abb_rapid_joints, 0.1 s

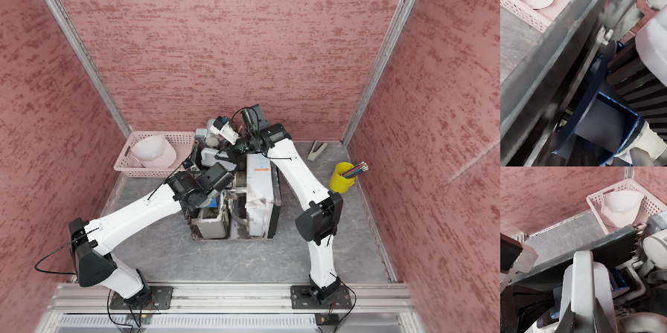R joints 30 116 129 -59 -42 -18, 377 40 315, 12 82 -55, 92 -30 -24, 15. L joints -51 92 89 -63 -35 -78, 302 83 228, 64 11 -76, 46 -85 27, 0. Camera -121 -68 885, 62 0 -79, 0 -100 0
T_ROB_R: MoveAbsJ [29.5,115.6,128.6,-59.4,-42.0,-18.3], vmax, fine, tool0;
T_ROB_R: g_MoveTo 15.1;
T_ROB_L: MoveAbsJ [-51.2,91.6,88.6,-63.1,-34.8,-77.5], vmax, fine, tool0;
T_ROB_L: g_MoveTo 0.0;

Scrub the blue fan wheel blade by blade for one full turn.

T_ROB_R: MoveAbsJ [31.1,120.6,134.6,-60.1,-40.7,-16.6], vmax, fine, tool0;
T_ROB_R: g_MoveTo 0.0;
T_ROB_L: MoveAbsJ [-50.7,92.8,88.3,-61.8,-34.3,-77.6], vmax, fine, tool0;
